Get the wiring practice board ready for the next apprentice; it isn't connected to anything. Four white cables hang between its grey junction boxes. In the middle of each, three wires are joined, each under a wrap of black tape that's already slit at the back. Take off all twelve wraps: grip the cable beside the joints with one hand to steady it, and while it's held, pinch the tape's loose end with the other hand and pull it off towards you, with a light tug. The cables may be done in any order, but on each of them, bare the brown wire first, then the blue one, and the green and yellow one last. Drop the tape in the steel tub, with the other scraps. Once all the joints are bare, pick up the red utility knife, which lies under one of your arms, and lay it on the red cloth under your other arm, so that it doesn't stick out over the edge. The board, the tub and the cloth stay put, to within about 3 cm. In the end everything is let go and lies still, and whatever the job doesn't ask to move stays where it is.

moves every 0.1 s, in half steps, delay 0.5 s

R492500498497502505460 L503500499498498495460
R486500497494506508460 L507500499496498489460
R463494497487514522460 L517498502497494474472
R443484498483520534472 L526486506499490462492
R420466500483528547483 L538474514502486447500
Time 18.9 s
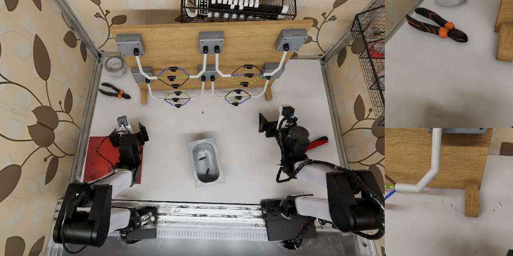C572 R580697331487533594599504512094 L430706320470547583595509530094

R411464500479534556500 L546470516501486436500
R401468498474538565500 L551470514501484427500
R397468496472540571500 L553474511499482421500
R395470495471540573500 L555472510498482419500
R391478495470540574500 L558468513498480419500
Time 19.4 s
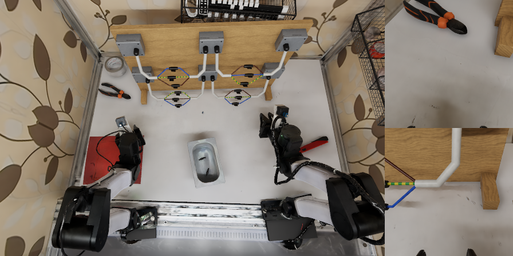C572 R569696330485538591598517509027 L432706319474553581594496534048

R388492496466538573500 L557464515501480418500
R386498495466538573500 L559460516501480418500
R384498496468536573500 L557458515502482419500
R382496495470536574500 L558452518503482417500
R379500496470536574500 L558448522505482418500
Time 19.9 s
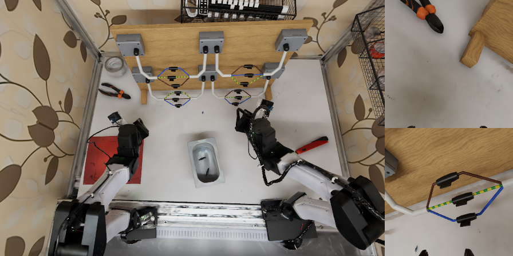C572 R542686330479543588582557492027 L441700323490560580578455543048

R377500497470536574500 L559444525505482418500
R379504505470534570500 L558444531508482421500
R384506509472530564500 L556444539509482424500
R410514520478526549500 L549458549511486438500
R430522528484520537500 L541470556511488452500
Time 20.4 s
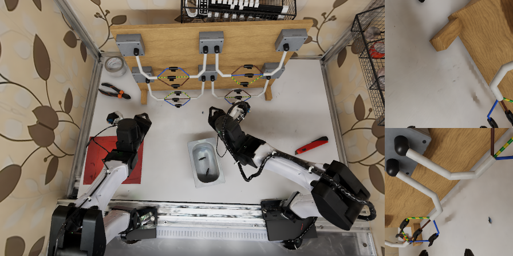C572 R514685329471548583546583468027 L450695325509560579543426551048

R463526529490514520500 L530486548506494470500
R483526525494510508500 L522490540506496483500
R495512515498506504500 L514482529507498490500
R495500511 L512478521507500495500
R496496509 L509476518508500497500
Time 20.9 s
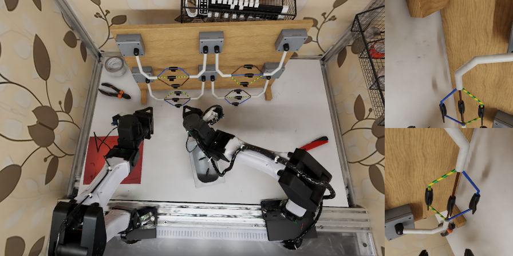C572 R490687331464548580508587451027 L458692330522553582505416554048

R496496509 L507478517508500497500
R496496509 L508480515508500497500
R498496508 L506480514507500499500
R499498506 L505484513
R502500505 L502488510
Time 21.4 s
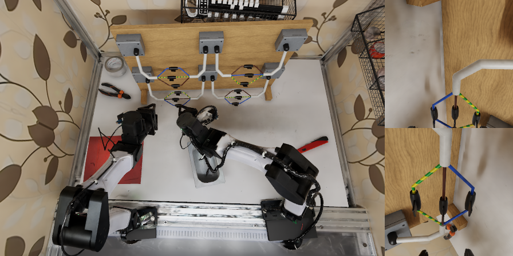C572 R488691333464550579505586448027 L460693333524553582498416554048

R502500505 L500498504
R503500504 L500502500
R503498504
R503498504
R503498504
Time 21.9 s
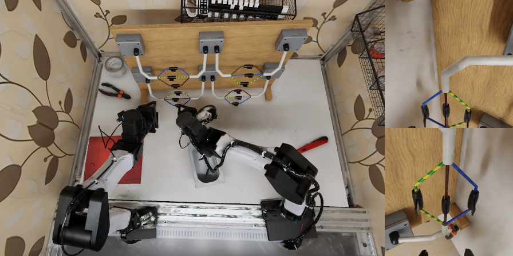C572 R487691333464549579504586449027 L461690335525550583498414552048

hold
hold
hold
hold
L503506508
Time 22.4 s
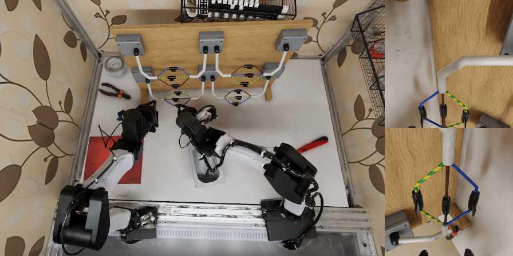C572 R487691334465549580504586449027 L461690336525549583498414551048

L505510516501500498500
L509518531
L512520544505500498500
R496502504 L514522552505500498500
R493504510 L516522553507500499500
R487508518 L514516549505498498500
R486512524 L512512544
R484516528 L505506534
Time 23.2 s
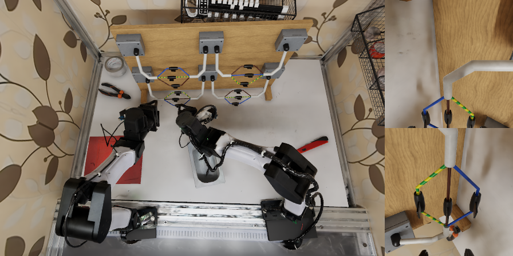C572 R487690334465549580503586449027 L462694339525551582498415553048

R482518527 L503506526
R482520527 L499504515
R480520523 L498502508500498500500
R482522522496494498500 L496498504
R480524522497494496500 L496498504
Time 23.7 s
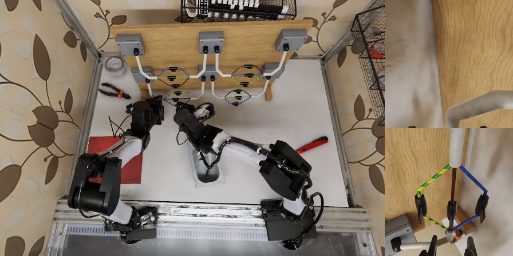C572 R485692338466548581502586450027 L466700347526550582499415552048

R486524515496492496500 L496502503
R488522510496492496500 L496502500
R494518499496492494500 L496502500
R494514495496492494500 L496504500
R495512493496492494500 L496504500500498500460
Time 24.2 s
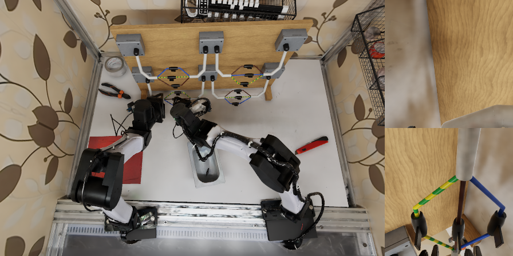C572 R482694345467547582500587450027 L466700349526550583498414552048

R493510492498492495500 L497504501500498500460
R495512491496492494500 L497504501500498500474
R495512491496492494500 L497502501500498500491
R495512491496494496500 L497502501500498500491
R496510494497496496500 L497502501500498500491
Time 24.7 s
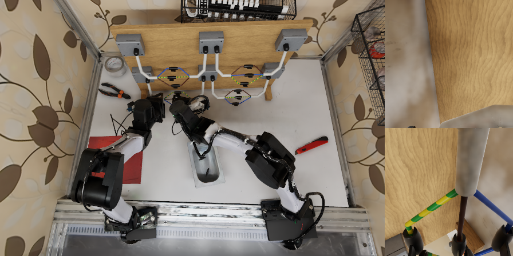C572 R481696347467547582499587450027 L466700349526549583498414552026

R497506496
hold
hold
hold
hold
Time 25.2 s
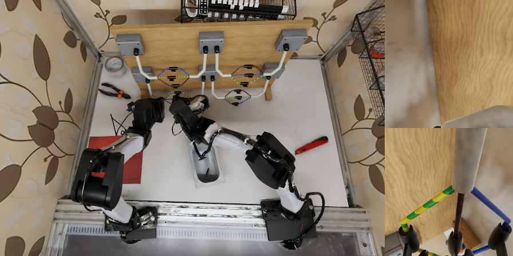C572 R481697347465549580502586449027 L466701349526550583498415552010

R500498500502500501473
R500498500502500501473
R500498500502500501490
R501496503
R496492498502490510500
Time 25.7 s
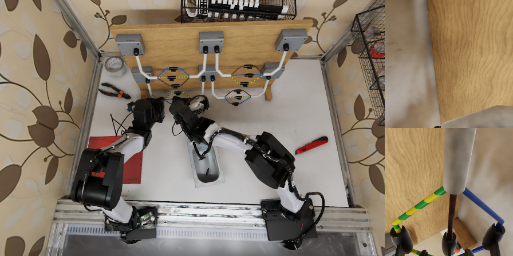C572 R481698346465549580503586448027 L466701349526550583498415552010

R492490494501478516500
R493486488500468522500
R495482484499458524500
R498468445497466514500
R503454408496476503500
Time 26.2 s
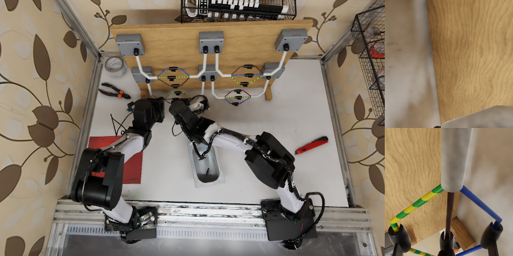C572 R481698346465550579504586448001 L466701349526550583498414552010

R527448364495482487500
R541450328494480477500
R570458332496482471500
R599472350498484468500
R619488363498488463500
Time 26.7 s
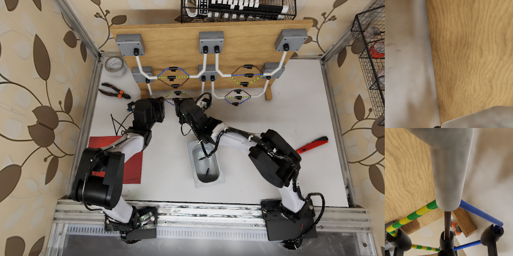C572 R482697344449545574502586449001 L466701349526549583498414551010

R627500365497488461500
R619502372498488463500
R612502377498488463500
R585496410500492473500
R561494436502496483500
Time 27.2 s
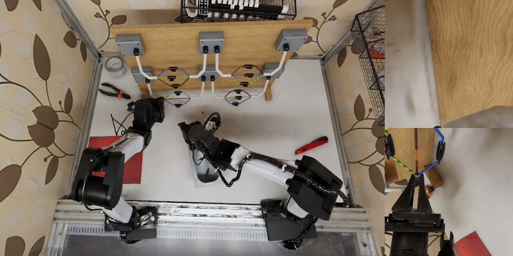C572 R493690310446556563524582447001 L466701349526549583498414551010

R541500467502500487500
R532508485500504491500
R527508495501506494500
R523504498502504496500
R521502497
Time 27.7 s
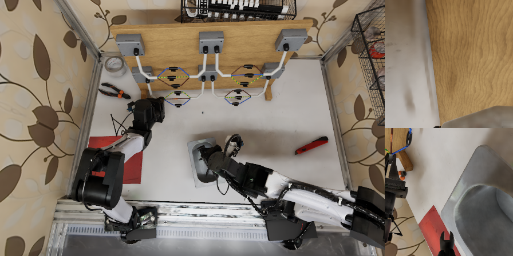C572 R508686288449564557541577451001 L466701349526549583498414551010

R520500496
R516498499
R509498500
hold
hold
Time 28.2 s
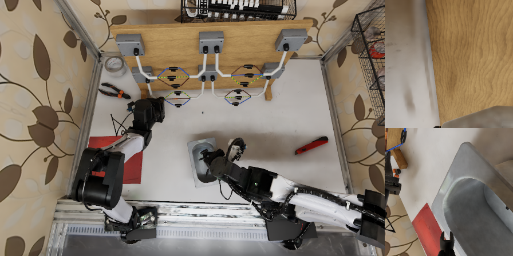C572 R510687287450566557544575451001 L466701349525549583498414551010

hold
hold
hold
hold
R498498499500502500527
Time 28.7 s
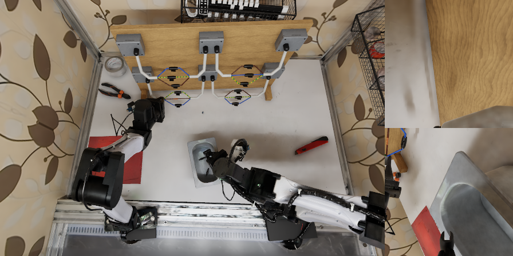C572 R512687287452566558544575451001 L466701349525549583498414551010

R498498499500502500527
R490492511499502502518
R482486522500504504500
R460472554501508512500
R438460581501512516500
R417450613500518522500
R401442627500518527500
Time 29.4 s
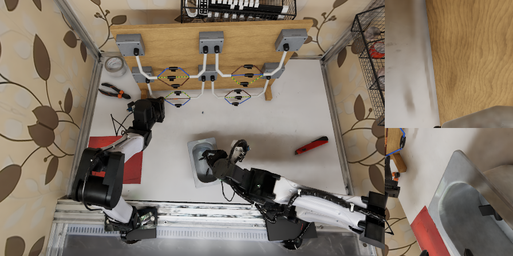C572 R512687286452566558544575451027 L466701349525549583498414552010

R396444638501520530500
R396450643500522531500
R412488637500522531500
R427520629502522532500
R456572603501520530500
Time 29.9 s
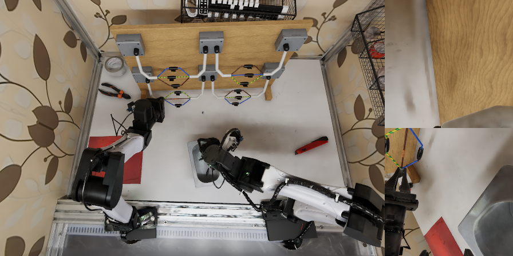C572 R503681302455563564534578447027 L466701349525550583498414552010

R473602582502516528500
R480598564502512523500
R483592552501506516500
R481560542501502512500
R482538536500500509500
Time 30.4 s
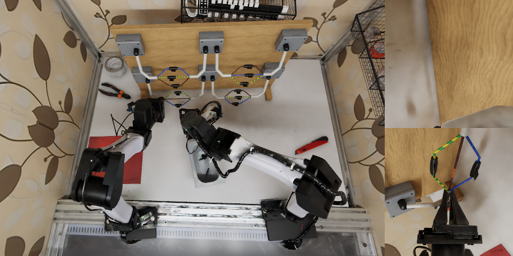C572 R488682327457555572513582444027 L466701349525550583498414552010

R485518526501498507500
R486508520501498507500
R486502515501498507500
R486504515501498507500
R487504513499498506500
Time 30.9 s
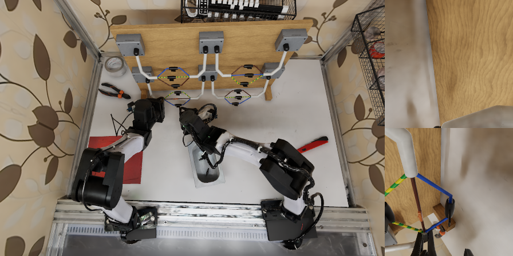C572 R487700335460554574505582443027 L466701349525550583498414552010

R487504513500496504500
R486510520
R484514523501498503500
R482516527
R481518524
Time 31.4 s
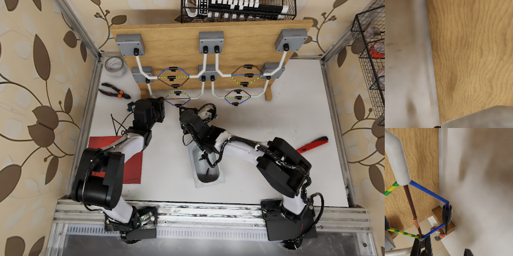C572 R487700336459554574504582443027 L466701349525550583498414552010

R485516522
R489514517
R496510509
R497506505
hold
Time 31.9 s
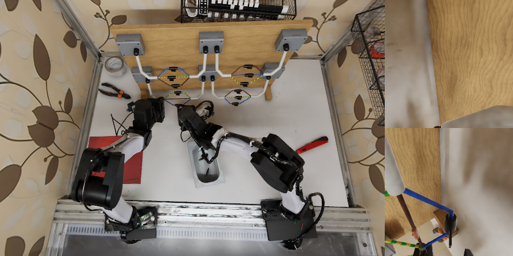C572 R484703340458553574502582443027 L466701349525550583498414552010

hold
R499504502501498498473
R500506504501498498473
R500504504501498498491
R502502505
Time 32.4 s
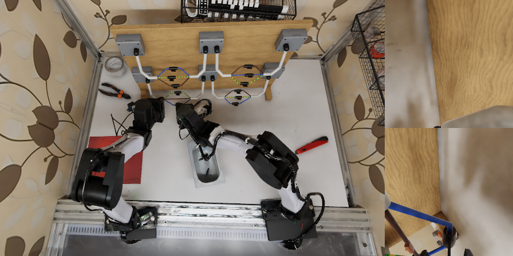C572 R483704342457553574502582443027 L466701349525550583498414552010

R497498501502488505500
R495494497503478513500
R496492494501468521500
R496488489500460527500
R500472455498466517500
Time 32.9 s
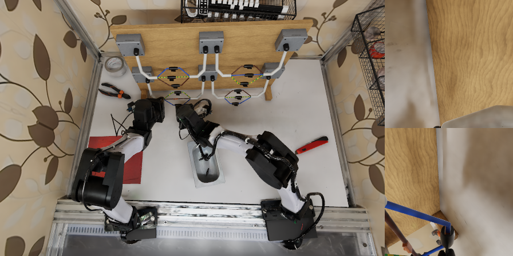C572 R482705342457553573502582442001 L466701349525550583498414552010

R503458421499476506500
R523436377497484487500
R539420345497486474500
R561418336501486467500
R591432349504488460500
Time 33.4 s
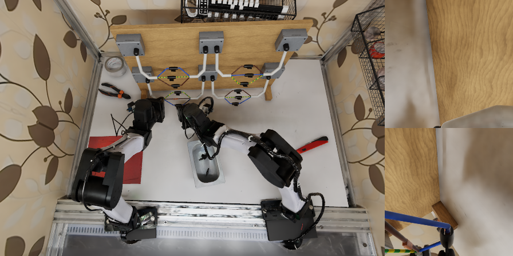C572 R483705342443548566502582442001 L466701349525550583498414552010

R621472359505492453500
R631502362503492448500
R626520368505494449500
R616522374506492452500
R587514405506494465500
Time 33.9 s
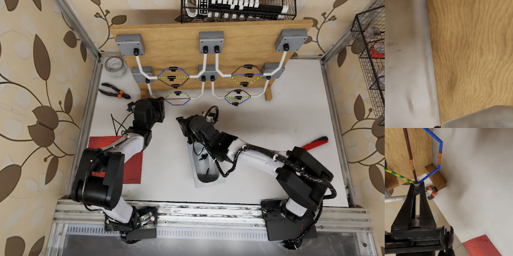C572 R488689316439553559516581444001 L466701349525550583498414552010

R567506433505496476500
R546506465504500484500
R536510482503502486500
R529512490504504488500
R525510490503504490500
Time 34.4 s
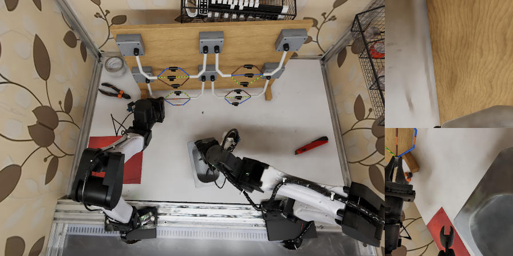C572 R506686291447563557538577449001 L466701349525550583498414552010

R522508491502502492500
R522508491501502494500
R519506494
R513500495
R505500498
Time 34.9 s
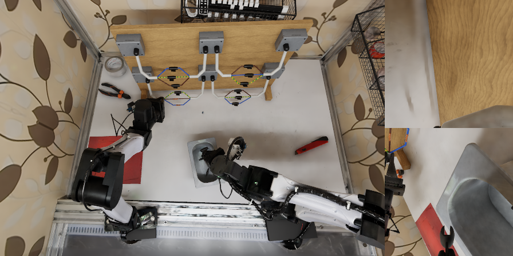C572 R509686288449565557541576450001 L466701349525550583498414552010

hold
hold
hold
hold
hold
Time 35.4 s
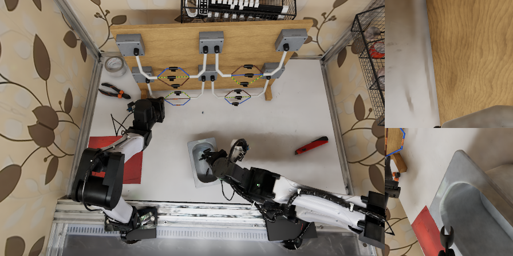C572 R512687287452566558543575450001 L466701349525550583498414552010

R498498499500500500527
R498498499500500500527
R494490508501502503518
R491482518
R480458544503510508500
R466436568504514511500
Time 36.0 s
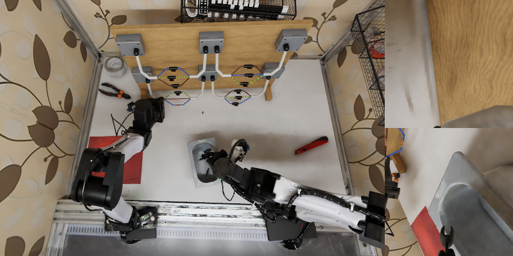C572 R512687286452566558543575450009 L466701349525550583498414552010

R452418601505522516500
R447418616507526517500
R441438632506530519500
R438456643507532521500
R436492651508534524500
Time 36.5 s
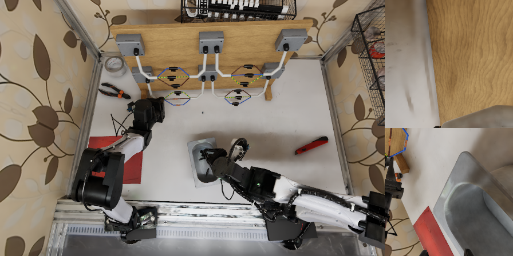C572 R510682290452564560540577450027 L466701349525550583498414552010

R434516655511534528500
R437536645509530527500
R441544638509526527500
R448536617509520522500
R456530601508514520500
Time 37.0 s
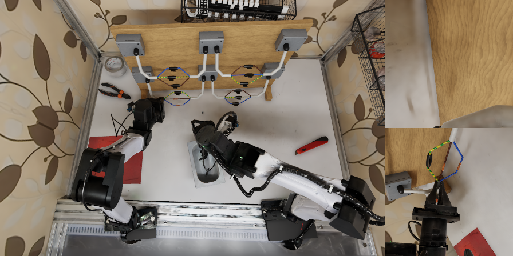C572 R498672315458556571522583448027 L466701349525550583498414552010

R471518573505510513500
R480510553505506509500
R489504535504504506500
R492502525502502505500
R494504521
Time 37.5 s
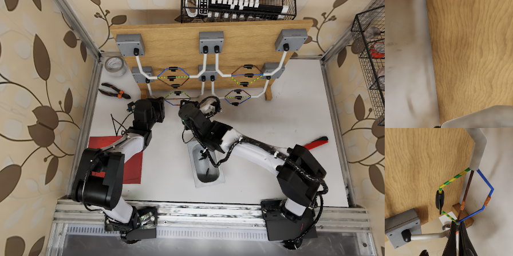C572 R489685338465552578508585447027 L466701349525550583498414552010

R495504520
R495506520
R496508521
R492510525
R488510525
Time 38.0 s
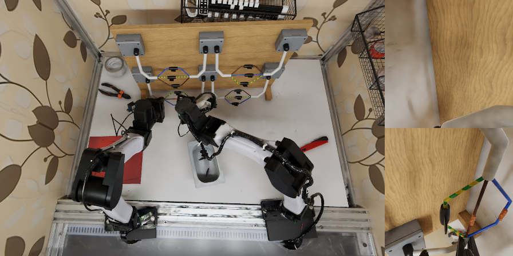C572 R487686342465550579505585448027 L466701349525550583498414552010

R482510527
R480512526
R483512521
R488514516
R492508507
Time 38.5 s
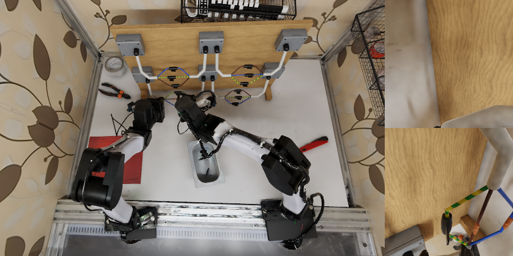C572 R486688346467550580504586448027 L466701349525550583498414552010

R492502503
R491498500
R491498500
R491498500
R492500498
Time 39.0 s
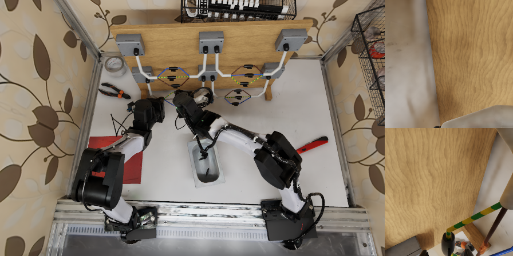C572 R485690350467550580503585448027 L466701349525550583498414552010

R494500499
R496502498
hold
hold
hold
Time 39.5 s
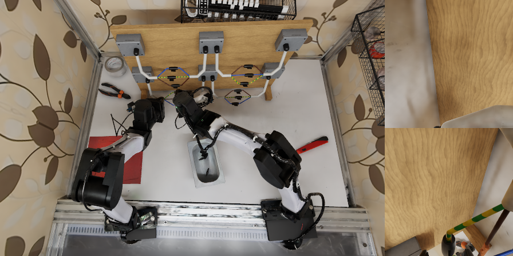C572 R484690350466549580503586448027 L466701349525550583498414552010

hold
R500500500501500498473
R500498500500500500473
R500498500500500500491
R499496502
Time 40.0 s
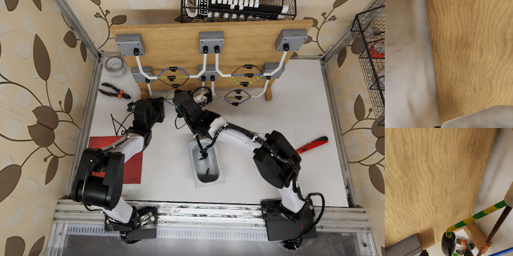C572 R484690350465549580503586448027 L466701349525550583498414552010

R496494498501492507500
R494490495501482512500
R494488490502472519500
R495486487500464522500
R497476461498466517500
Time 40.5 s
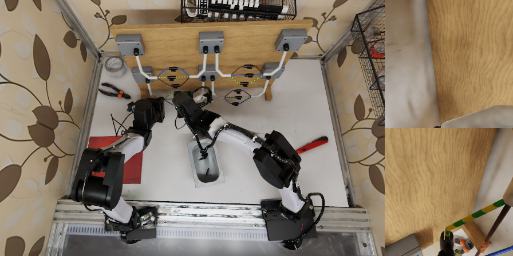C572 R483690350465550579504586448001 L466701349525550583498414552010

R500466437497470510500
R510456394496478496500
R521448354495486484500
R537460331494484477500
R557476336496484476500
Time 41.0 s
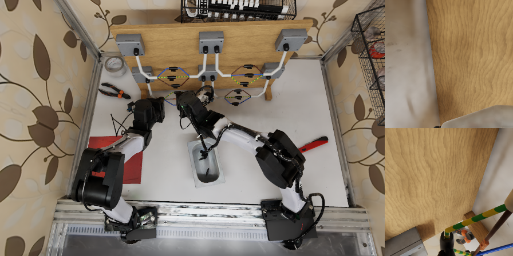C572 R484690350452546575502586449001 L466701349525550583498414552010

R588502354497488470500
R604516366496490467500
R606518367497490465500
R602516363499488466500
R594514374500490469500
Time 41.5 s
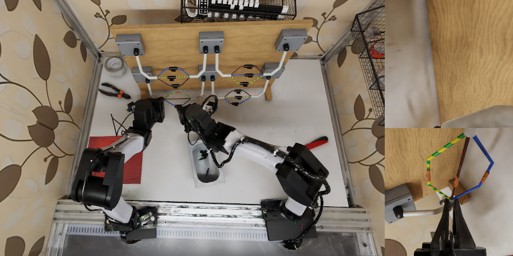C572 R486684325444551566515584448001 L466701349525550583498414552010

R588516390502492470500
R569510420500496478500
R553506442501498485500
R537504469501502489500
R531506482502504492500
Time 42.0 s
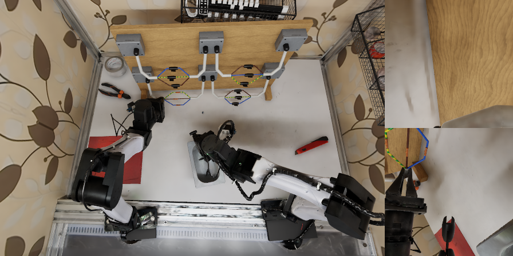C572 R503686298448561559534579449000 L466701349525550583498414552010

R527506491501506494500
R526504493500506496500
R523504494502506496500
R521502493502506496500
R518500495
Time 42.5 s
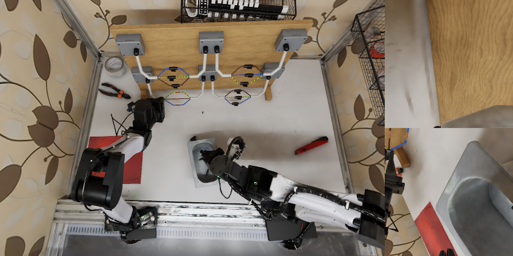C572 R509686287449565556543576451000 L466701349525550583498414552010

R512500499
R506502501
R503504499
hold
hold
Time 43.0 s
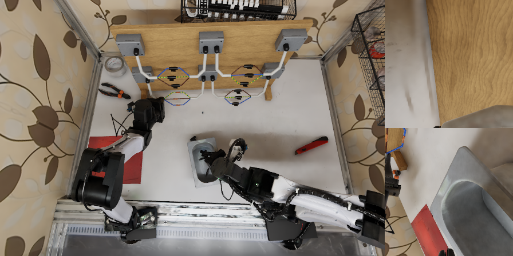C572 R511687286451565558544576451000 L466701349525550583498414552010

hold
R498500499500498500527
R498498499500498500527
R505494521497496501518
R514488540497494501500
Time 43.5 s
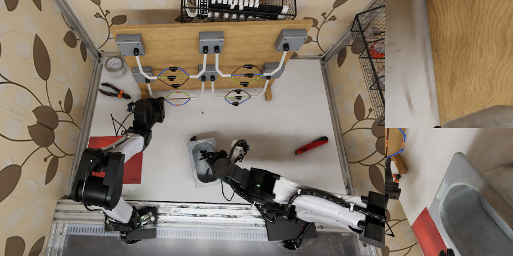C572 R512687287453566559543575451000 L466701349525550583498414552010

R498474575499494502500
R477458596500490504500
R456458585503490504500
R450474565502490501500
R463492529501490498500
R475496514500490500500
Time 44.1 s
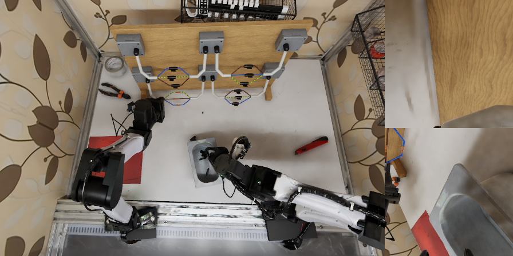C572 R516687292454567559542574448027 L466701349525550583498414552010

R483492507502492501500
R486492506501494503500
R486492506501494503500
R486490506501494503500
R488492507
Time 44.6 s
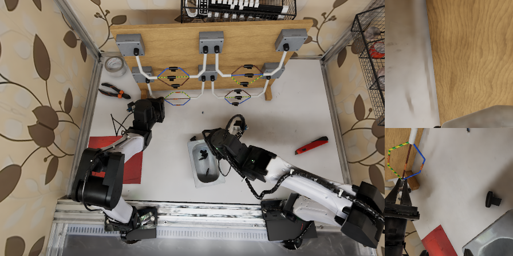C572 R511683304454567559543575449027 L466701349525550583498414552010

R492494507
R496498504
R498498504
R496496503
R499496502
